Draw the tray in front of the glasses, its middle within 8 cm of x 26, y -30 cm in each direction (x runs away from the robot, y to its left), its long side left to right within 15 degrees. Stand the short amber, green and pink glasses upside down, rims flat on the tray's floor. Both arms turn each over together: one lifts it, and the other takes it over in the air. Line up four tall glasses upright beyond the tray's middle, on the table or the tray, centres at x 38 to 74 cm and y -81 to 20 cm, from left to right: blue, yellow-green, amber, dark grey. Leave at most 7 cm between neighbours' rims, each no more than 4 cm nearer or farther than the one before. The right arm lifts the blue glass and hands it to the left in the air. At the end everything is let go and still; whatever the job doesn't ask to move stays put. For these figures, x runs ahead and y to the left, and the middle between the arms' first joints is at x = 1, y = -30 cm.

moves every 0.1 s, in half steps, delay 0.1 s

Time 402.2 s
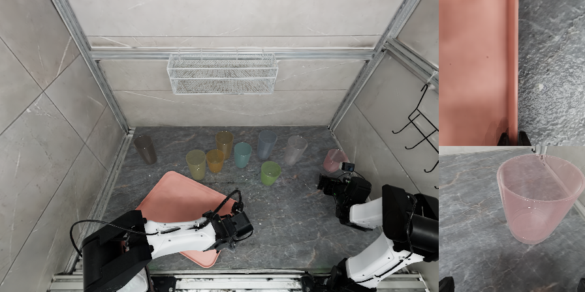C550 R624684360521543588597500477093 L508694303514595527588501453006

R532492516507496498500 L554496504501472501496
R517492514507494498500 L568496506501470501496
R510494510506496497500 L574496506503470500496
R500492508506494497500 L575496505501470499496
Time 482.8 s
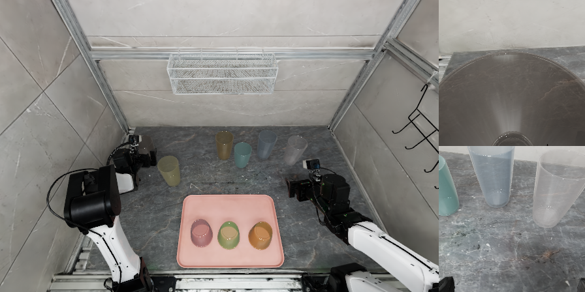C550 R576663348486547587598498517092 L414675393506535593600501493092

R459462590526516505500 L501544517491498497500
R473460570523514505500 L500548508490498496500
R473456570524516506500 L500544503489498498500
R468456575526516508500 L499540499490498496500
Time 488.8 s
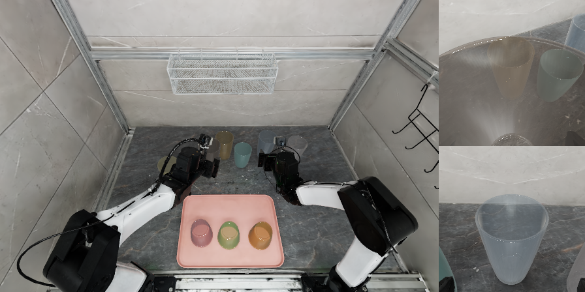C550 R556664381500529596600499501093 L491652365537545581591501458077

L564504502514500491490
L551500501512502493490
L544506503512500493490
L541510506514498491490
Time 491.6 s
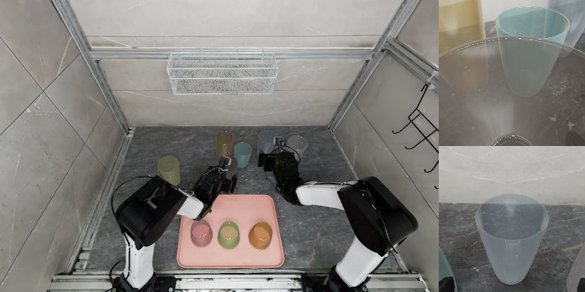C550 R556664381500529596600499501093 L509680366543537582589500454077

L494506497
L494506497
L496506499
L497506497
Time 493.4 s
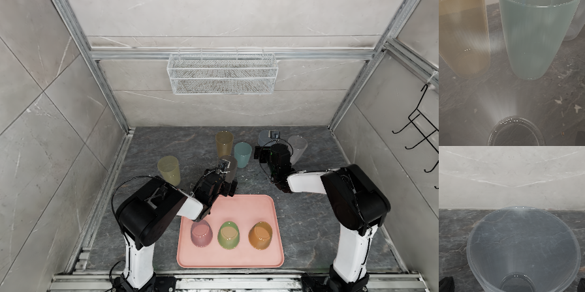C550 R554668394499530596600499501093 L507685364540544581589502455092

R503510547 L494452478510500493500
R507514539 L482444458510500493500
R509512522 L477440440508506491500
R506508511 L474440434507510493500
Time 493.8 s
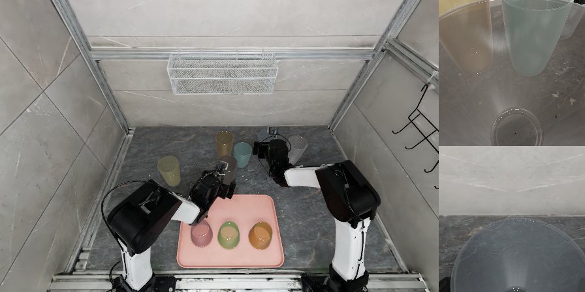C550 R554669401500529596600500501093 L504681359540543581589502455092

R507504504 L484454452507510493500
R506504503 L492456456504522496500
R506504503 L494460453503534497500
R506504503 L490456444501548499500
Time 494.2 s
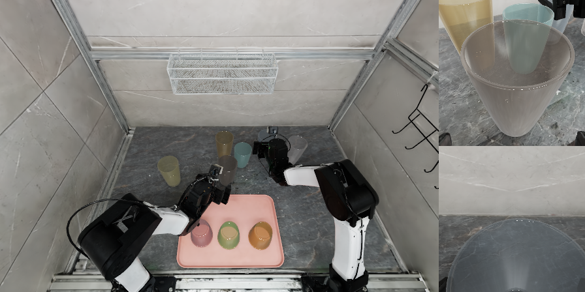C550 R554670401499529596600499501093 L500674351545539580587500451092

R506502503 L490450444501554499500
R506502503499502499460 L495454441500560500500
R504500501500502500460 L501462432499566501500
R501500501500502500460 L500470424497568503500
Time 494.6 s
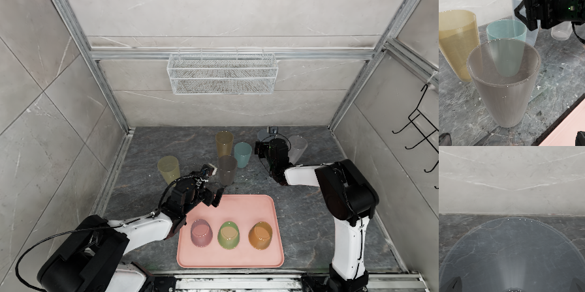C550 R555670402499530595600499501081 L496665345561537570576500435092

R503500500500502500460 L500472421494570503500
R501488490500502500460 L502468419494572503500
R501476479 L502458422497572500500
R499458458500496500490 L503446426500570497500
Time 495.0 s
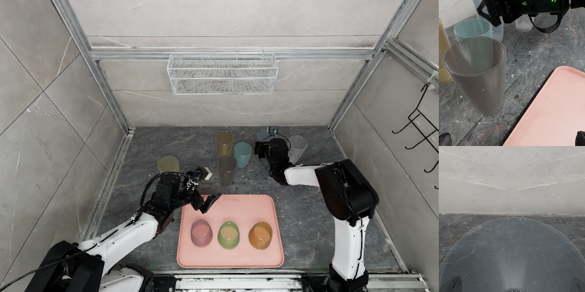C550 R555670402499530595600499501081 L493661337576540551556500417092

R498440435500492500490 L502446425498566496500
R499438439501492501490 L505462436498552496500
R483434440506480503490 L502470445497544494500
R467436436507466504490 L503476450497536494500
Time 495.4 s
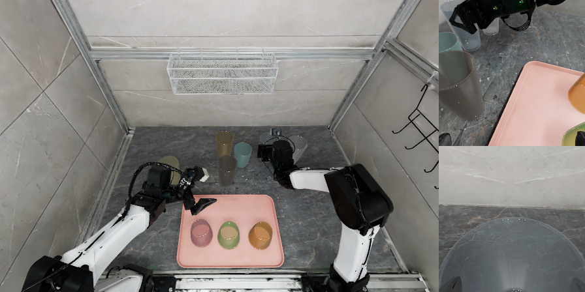C550 R557668395498533594600498503081 L492655330586541531534500406092

R459446421507454504490 L502474466498528493500
R454442418509448505490 L505476477501520493500
R449440420511444505490 L505480483500514492500
R448440421513442507490 L505482489500510492500
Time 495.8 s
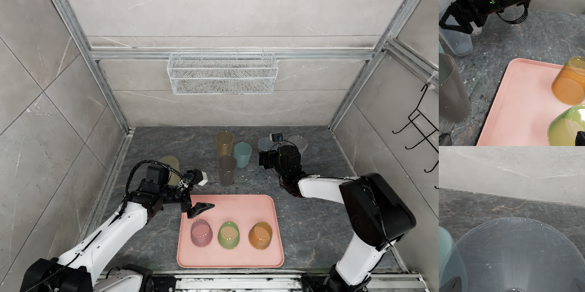C550 R552665383480536591598499522081 L491654326588541522525499403092

R452442419513442507490 L505480491500510492500
R454444418513440507490 L505480494501508493500
R451446415511440505490 L504482496500508494500
R449448411511438505490 L504486498501504496500
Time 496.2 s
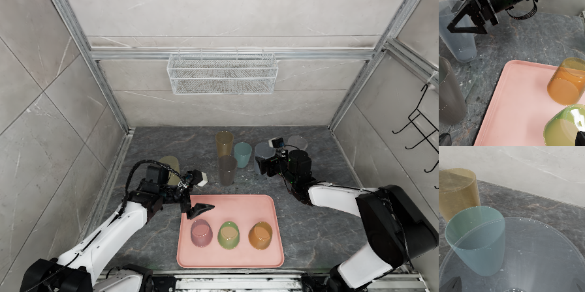C550 R547662373456535583589501546081 L492653325590540520522499402092

R450454407509438505490 L501494499
R450460404507438504490
R449464405506438505490
R446466406506438505490 L500504500
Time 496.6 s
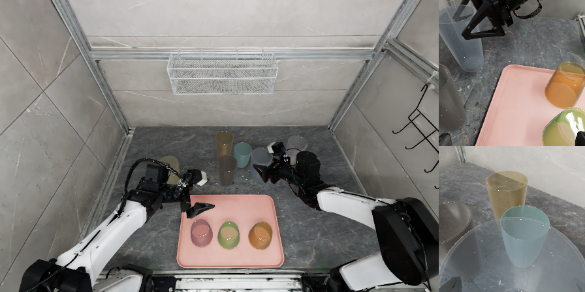C550 R541658362435533569573501568081 L492651325591538518520499402092

R440468409504438504490 L499504501
R438468411504438504490 L499504501
R432464414504436504490 L499504501
R428454419506436505490 L499504501
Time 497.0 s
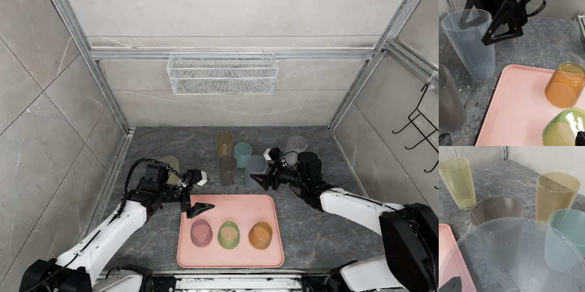C550 R534657352420533550553503584081 L492651325591538518520499402092

R422450419507436507490 L500504500
R424458418506436505490 L500504500
R429470417502438504490
R438480423497442503490
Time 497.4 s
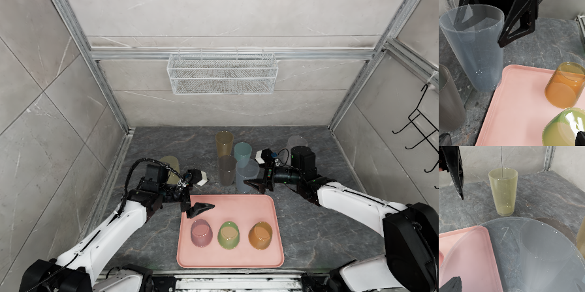C550 R524650344409530527528500596081 L492651325591538518520499402092

R454488432496452502490
R463490438496458502490
R468490443496464504490
R470488447496466504490 L500504500
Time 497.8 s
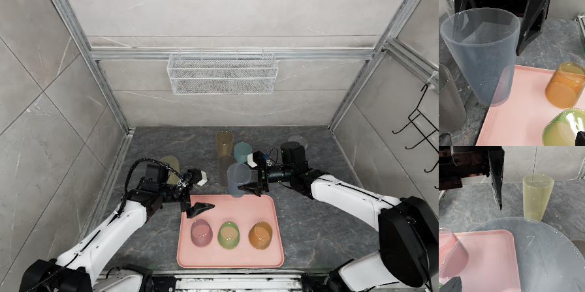C550 R517649338405531509509500600081 L492651325591538519520499402092

R474488451496470504490 L500504500
R479486455496474504490
R485488461496478504490
R485488461494478503490
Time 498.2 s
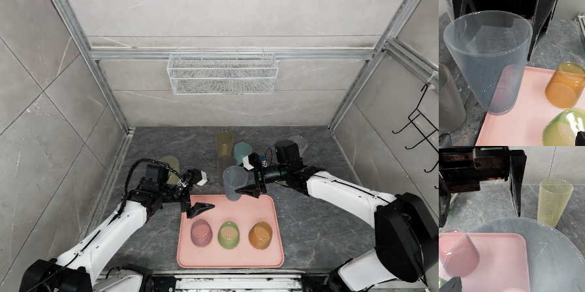C550 R513648334405530499499499600081 L492651325591538519520499402092

R483490462494478503490
R482488461494478503490
R486488462493480504490
R490490466493484504490
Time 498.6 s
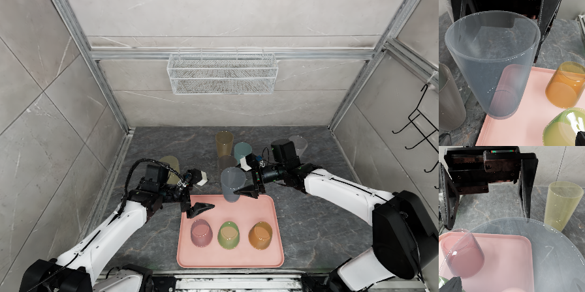C550 R511648333405531494494499600081 L492651325590538519521499402092

R495490470493486504490
R495490470495488506490
R495490473495488506490
R495490473495488506490
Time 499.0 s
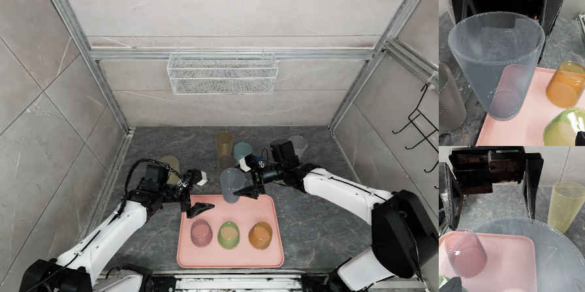C550 R511648332405531492492500600081 L492651325590538519521499402092

R495490476496490504490
R497494483497494503490
R500496492
R501496496
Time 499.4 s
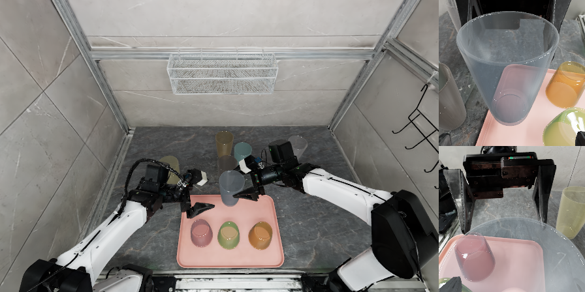C550 R510647329405529488487501599081 L492651325590538519521499402092

R503498497
hold
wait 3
L520508505
L541514511
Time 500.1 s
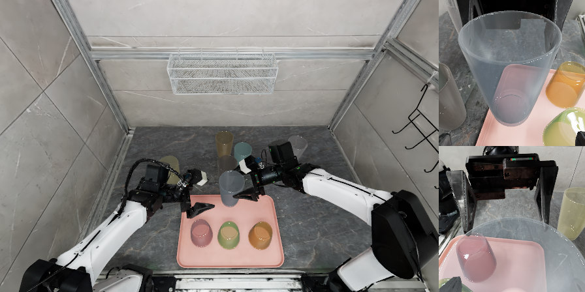C550 R510647329405528487487502599081 L492652325590538519521499402092

L557520515
L560514521
L542504523504496498500
L535498524506494497500
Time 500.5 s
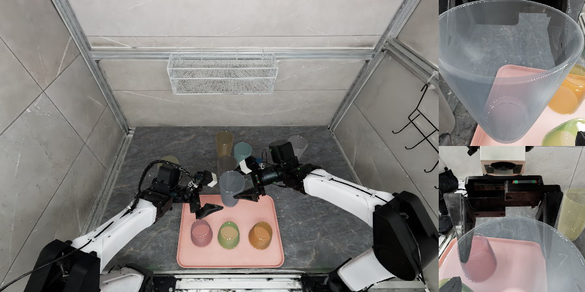C550 R510646329405528487487501599081 L500656326590540516519497402092

L532496522506496497500
L533496517506496497500
L523494513506498497500
L520490513507498498500
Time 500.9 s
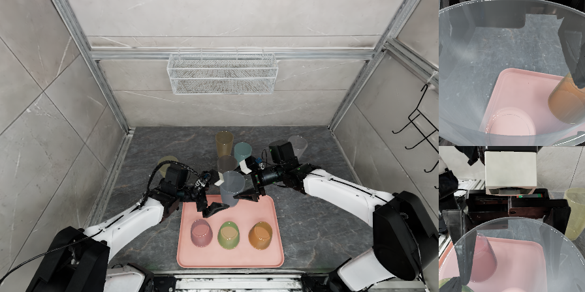C550 R510646328405528487487501599081 L505658327590540517520496402092

L520490513507498498500
L523494511
L522490512506498497500
L520488513506498497500
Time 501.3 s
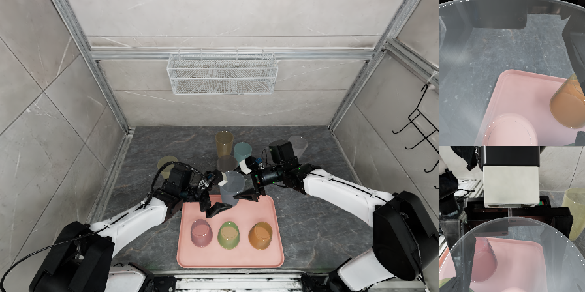C550 R510646328405528487487501599081 L507659328590540517520496402092

L522488515506498497500
L517486514507498498500
L513482512508498497500
L509478514508498497500
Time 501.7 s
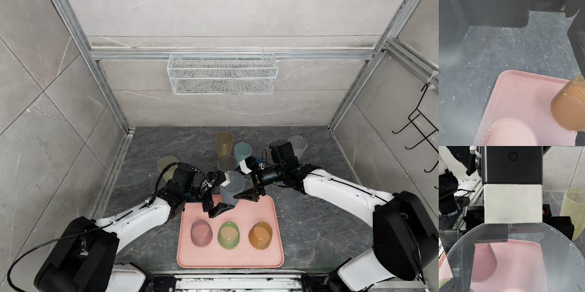C550 R510646329405528487487501599081 L509661328590540517521496402092

L507478512508500497500
L509480511508500497500
L507480510508500497460
L507480510507500496460
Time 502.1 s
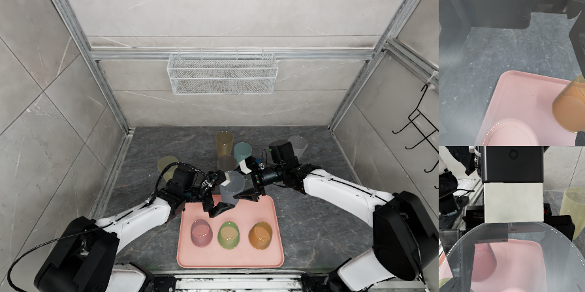C550 R510646329405529487487501599081 L509660328590540518521496402084

L507482510506500497460
L507482507506502497460
L507482507506500497460
L506484505504500496460
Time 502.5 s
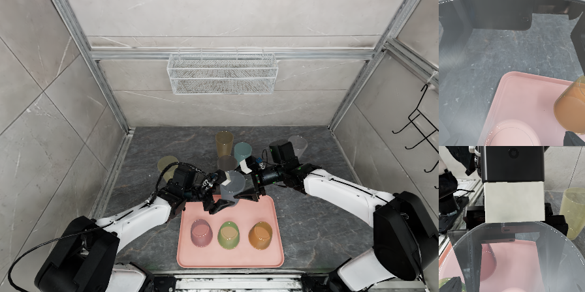C550 R511646329405528488487501599081 L510660329590540518521497402074

L504486504
L504486504
L504486504
L504486504
L504486504
L504486504
L504488504
L504488504
L504488504
L503488503
L503488503
R497504500 L502490504
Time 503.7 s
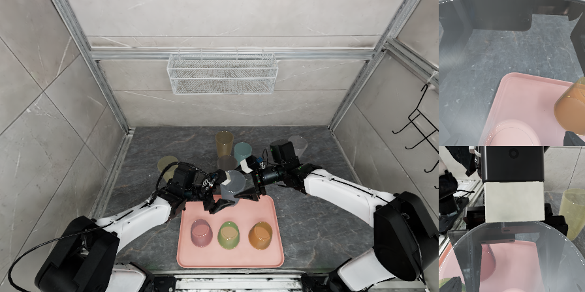C550 R511646329405528488487501599081 L510660329590540519521497402074

R497504500 L502490504
R497504500 L503490503
R497504500 L503490503
R497504500 L502490504
R497504500 L502490504
R497504500 L502490504
R497504500 L502490504
R497506500 L503492503
R497506500 L500492503
R497506500 L501492501
R497506500499500499514 L486490503503496500490
R497506500497500497513 L469490507503490500490
R497506500497500497512 L441490508503480500490
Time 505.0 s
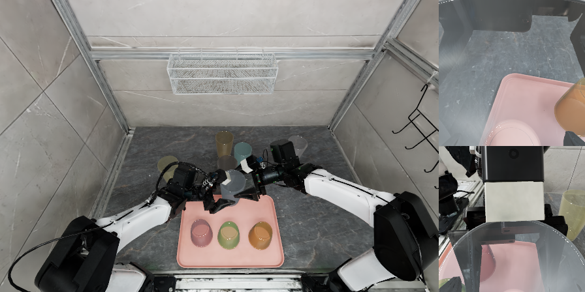C550 R511645329405528488487500599087 L510658330590538520522498402074

R500506500 L411508501499474504490
R503506503 L397536496490470510490
R513504501494500497500 L388558494485466513490
R521502501494500497500 L388568491481466515490
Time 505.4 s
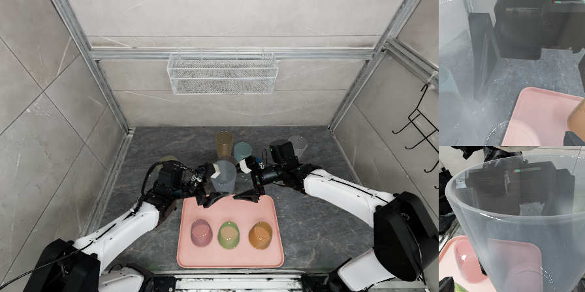C550 R510646329405528488487500599093 L501648333590529533533505406074

R527496503 L386576484478468515490
R521490504 L417582477475478515490
R534480505 L418586473471478514490
R548472504503498506500 L416588470469478512490
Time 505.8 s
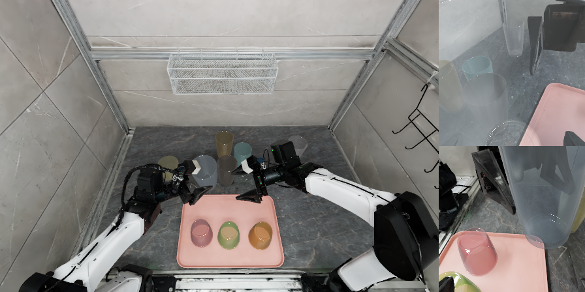C550 R513648329406531488489504599093 L487645336583527549549507413074

R564466505503498506500 L396588471469472512490
R549468497504496507500 L423586469471480511490
R545468490504500507500 L431586463469484509490
R546470486504504507500 L428590463468482508490
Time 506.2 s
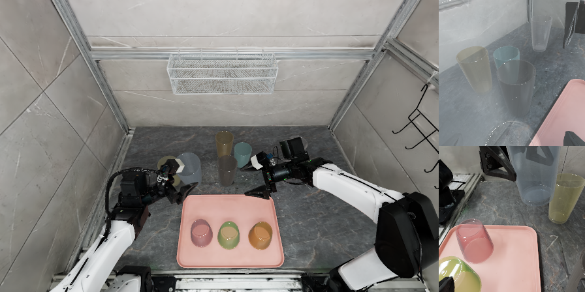C550 R521647333406532491492504600093 L474645338574527561562507422074

R555474488503510506500 L410588465469476507490
R545482487502508504500 L434586463469484507490
R539494487499514504500 L441586461469486504490
R536502488497520503500 L437588462468486502490
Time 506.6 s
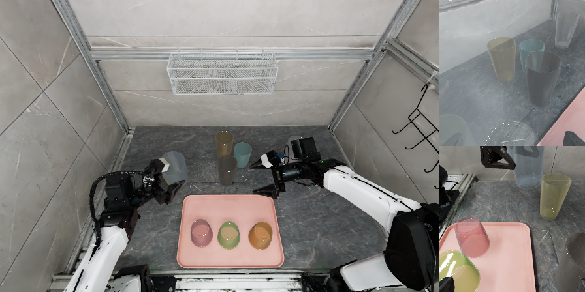C550 R527644333405532498498502600093 L462644340564528571573507432074

R544504492499528501500 L418582464469480501490
R534494505503524500500 L441580464470486500490
R534492513504526498500 L449576463472488498490
R539500514501530499500 L447570466476486497490
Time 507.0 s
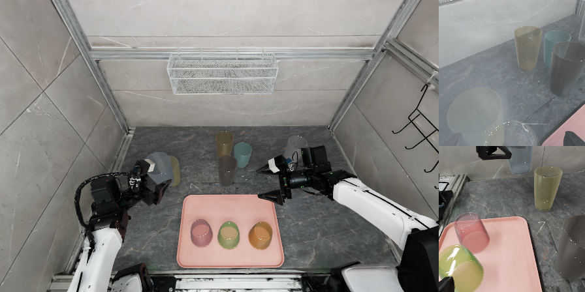C550 R532646330405532507509504600093 L449646340554531578581506442074

R547508511500536497500 L430566470476480497490
R553508511500540497500 L426574485476474497490
R554504515503542497500 L435584499476474494490
R550504517503538497500 L445586506477476492490
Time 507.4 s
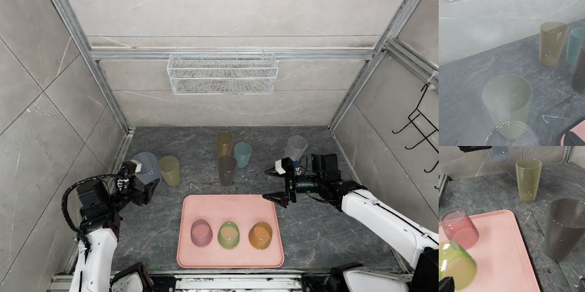C550 R539648330408534521525506597093 L437647341543531585588505453074

R550504517503538497500 L445592520479470494490
R549504518503538497500 L447600530480466495490
R551506515503540494500 L449610537479464496490
R551506515503540494500 L449616540479462496490
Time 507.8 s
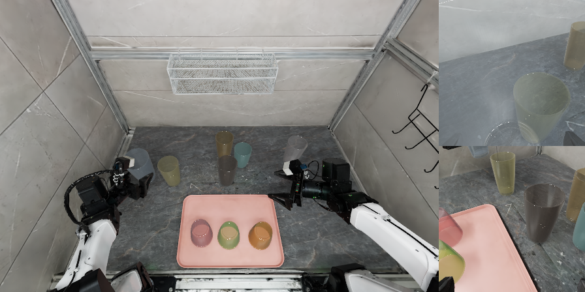C550 R546649331415537537542506591093 L429652349532531589594502465074

R553506517504540496500 L449608540482462499490
R556508517503542497500 L446604540483460501490
R561510516501546496500 L445606536484460502490
R566508518503548494500 L446604534484462502490
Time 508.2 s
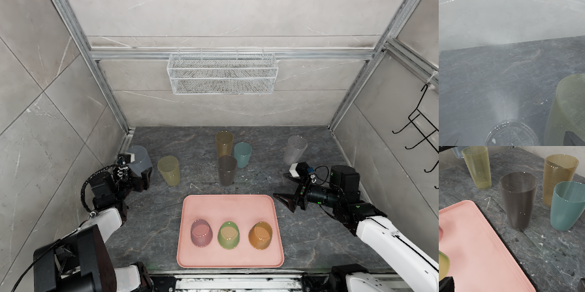C550 R553652332424540551558505581093 L422662359519533593598499481074

R557504518504540496500 L453588521486468503490
R560508518503542494500 L462578511487476505490
R559512517501544496500 L470568502490484507490
R556510514501540496500 L479568494488490507490
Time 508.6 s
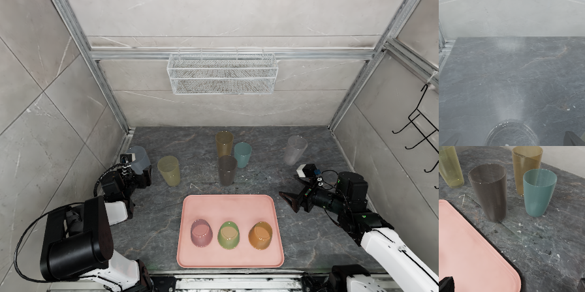C550 R560653333436542565572504569093 L417670366507533594600497494074

R553506514504538496500 L485570483486492506490
R547502514504534496500 L491564478483494506490
R543504510503530497500 L494564475483496506490
R539500511504526498500 L495568473480498506490
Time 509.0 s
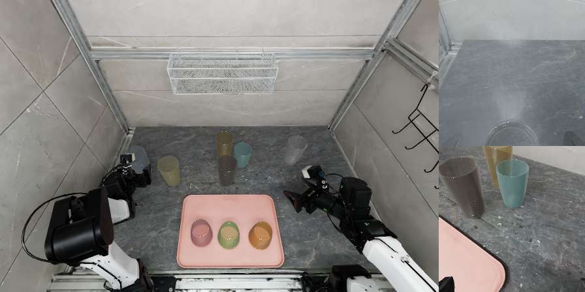C550 R566655334448544573583503556093 L416672368504531595600498497074

R536502509504522498500 L495572470479498505490
R529502508504518498500 L496572469477498504490
R526500508504516498500 L498570468477498504490
R526496508504518498500 L498570468477498504490
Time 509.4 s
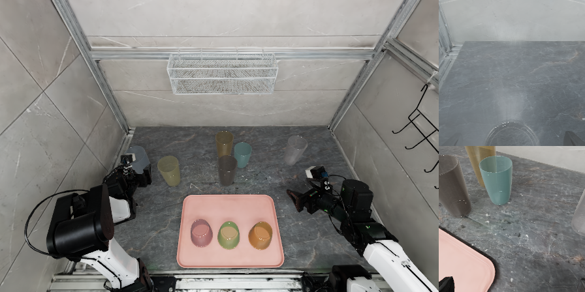C550 R570656334455545577587502549093 L415673369503529596600498497074

R526496508504518498500 L499572466476498502490
R523496505504514498500 L497572465475498504490
R516498504504510498500 L497572465475498504490
R511498502504506498500 L499570463475498504490
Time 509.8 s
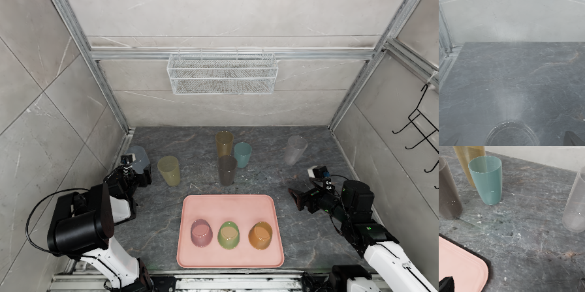C550 R572656335460546579590501544093 L415674369503529596600498497074

R510498504506506500500 L497570465475498504490
R509496503506504500500 L499570463475498504490
R509496503506504500500 L499570463475498504490
R507490504506504500500 L500568465476498502490
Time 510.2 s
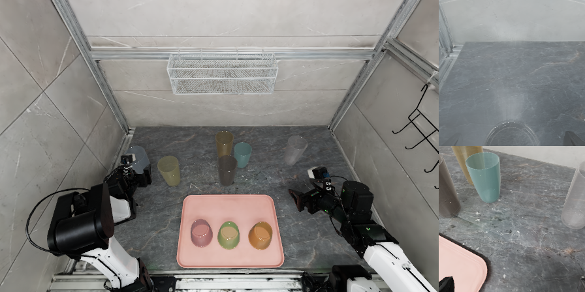C550 R572657334461546580590501543093 L415674369503529596600499497074

R506488505506504500500 L500560470477500501490
R503490506 L501542479483500501490
R502494504 L500522489490500499490
R500496503 L500510494
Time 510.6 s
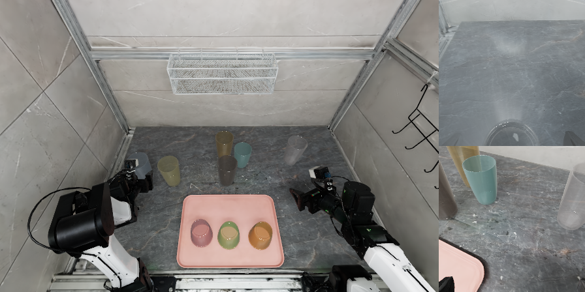C550 R573657335463545581591501542093 L416681365503538593600500497074

hold
hold
L497496500
L497496500
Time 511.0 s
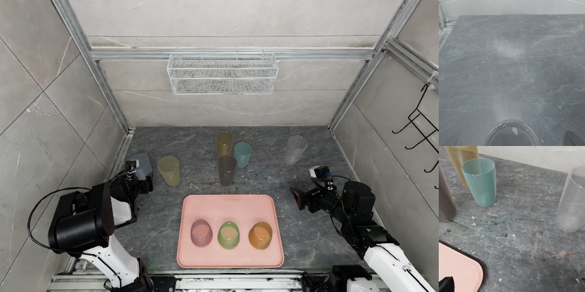C550 R573656335463544582591500541093 L416683365503540592600499497074

L499496501
L499496501
L500496500
L500496500
L501496501
hold
L501496501503500500520
L501496501501500501520
L501496501501500501518
hold
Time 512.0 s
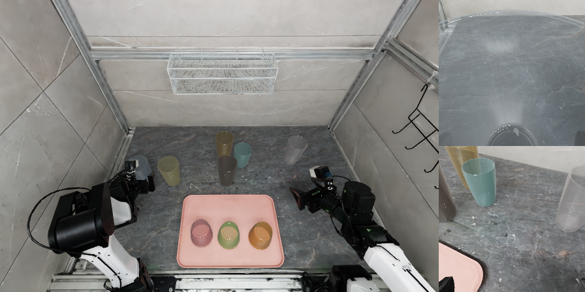C550 R573656335463544582591500541093 L416682365503539592600500497092

hold
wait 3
L498496490
L498492482
L500482456
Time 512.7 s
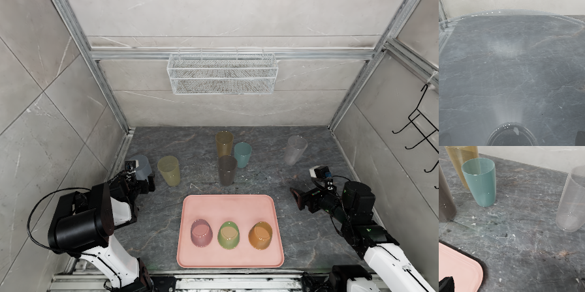C550 R573656335463544582591500541093 L416682364502539592600499498092

L498472435
L504470419499508499500
L517472417497514497500
L527484424494520497500
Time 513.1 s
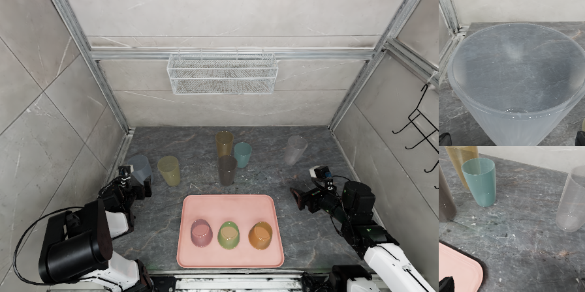C550 R573656335463544582591500541093 L415675355500535594600501500092

L552480415490532496500
L572474403486544495500
L595468411486554495500
L614478426481560491500
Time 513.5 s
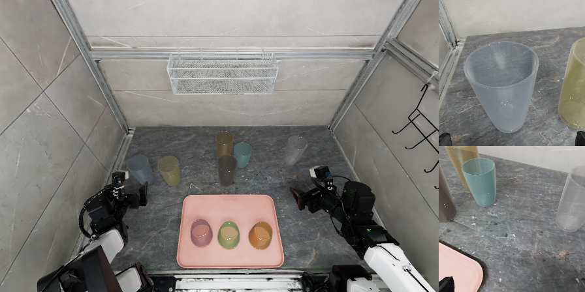C550 R573656335463544582591500541093 L418664343508531595599506490092

L619504466475558485500
L612502498477552487500
L604492521483548489500
L593484532488540492500
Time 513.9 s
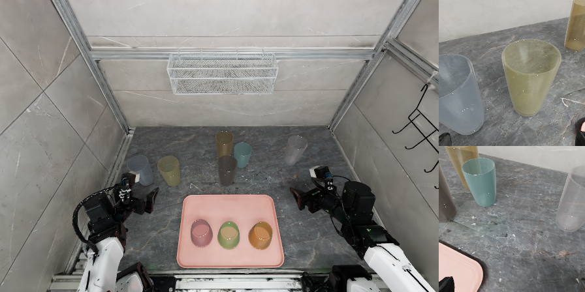C550 R573656335463544582591500541093 L434661339532536588594503465092

L583476540493536496500
L582474544494534497500
L556478536496524496500
L552478538494522497500
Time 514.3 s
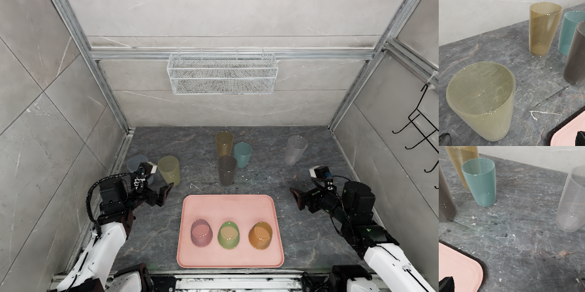C550 R573656335463544582591500541093 L448658345549538579584501446092

L557476542496522499500
L572470549497528497500
L556478536496522499500
L552484538494522497500
